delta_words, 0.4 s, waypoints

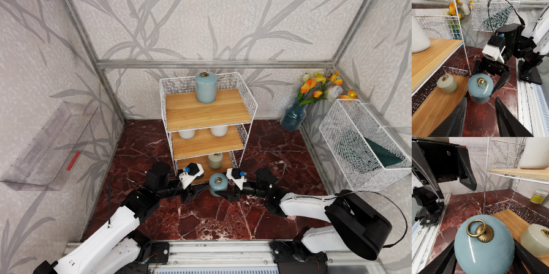R 61 713 340, -95 19 25, 26 1 97, 75. L -7 645 314, 86 35 36, 39 0 -92, 48. Camera 880, 0 77 63, 100 -1 0

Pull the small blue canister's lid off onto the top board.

R right 0 tipaway 0 close 14 L right 46 down 17 away 18 tipaway 2 tipleft 1 close 1
